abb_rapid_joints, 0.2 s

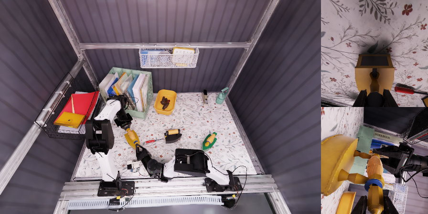R joints 81 136 61 77 48 -109, 210 186 99, 84 54 2, -16 22 96, 18. L joints -2 112 94 -78 5 -35, 342 271 103, -14 -9 -99, 54 -84 0, 21. Camera -118 57 883, 63 -2 -78, -4 -100 0
T_ROB_R: MoveAbsJ [80.7,135.7,61.1,77.1,47.8,-108.7], vmax, fine, tool0;
T_ROB_R: g_MoveTo 18.4;
T_ROB_L: MoveAbsJ [-2.4,112.3,93.6,-78.4,4.8,-35.0], vmax, fine, tool0;
T_ROB_L: g_MoveTo 20.6;

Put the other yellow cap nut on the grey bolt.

T_ROB_R: MoveAbsJ [80.6,134.2,60.6,74.3,47.8,-116.1], vmax, fine, tool0;
T_ROB_R: g_MoveTo 12.0;
T_ROB_L: MoveAbsJ [-2.5,112.4,93.5,-78.7,5.0,-35.2], vmax, fine, tool0;
T_ROB_L: g_MoveTo 9.7;
